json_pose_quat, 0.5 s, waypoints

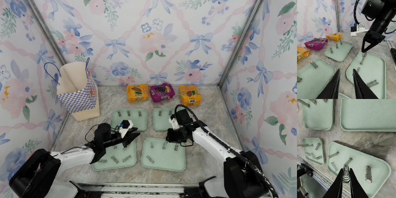R 261 -151 97, 21 45 -87, 10 -89 -44, 16. L 284 21 151, 42 -87 -25, -90 -44 2, 30. Camera -103 -56 878, 64 1 -76, -3 -100 -3
{"right": {"position": [0.261, -0.151, 0.097], "rotation": [0.228, -0.967, -0.023, -0.114], "gripper": 0.016}, "left": {"position": [0.284, 0.021, 0.151], "rotation": [0.330, 0.675, -0.414, 0.514], "gripper": 0.030}}

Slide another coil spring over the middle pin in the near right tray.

{"right": {"position": [0.262, -0.149, 0.097], "rotation": [0.223, -0.967, -0.019, -0.120], "gripper": 0.000}, "left": {"gripper": 0.031}}
